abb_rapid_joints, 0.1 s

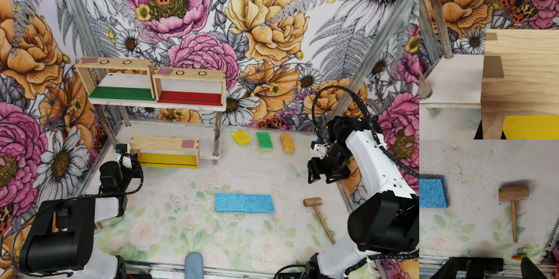R joints -11 93 94 -92 0 -11, 270 -357 196, -2 0 -100, 1 -100 0, 62. L joints 7 86 25 50 10 1, 411 320 143, 98 -7 -19, -7 -100 2, 7. Camera -113 50 790, 69 -3 -72, -1 -100 4
T_ROB_R: MoveAbsJ [-10.7,93.4,94.4,-92.1,0.1,-11.3], vmax, fine, tool0;
T_ROB_R: g_MoveTo 62.1;
T_ROB_L: MoveAbsJ [6.6,86.2,25.3,50.0,10.3,0.5], vmax, fine, tool0;
T_ROB_L: g_MoveTo 7.0;

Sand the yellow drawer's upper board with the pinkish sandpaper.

T_ROB_R: g_MoveTo 62.3;
T_ROB_L: MoveAbsJ [6.5,85.7,25.2,50.6,9.6,0.7], vmax, fine, tool0;
T_ROB_L: g_MoveTo 0.0;
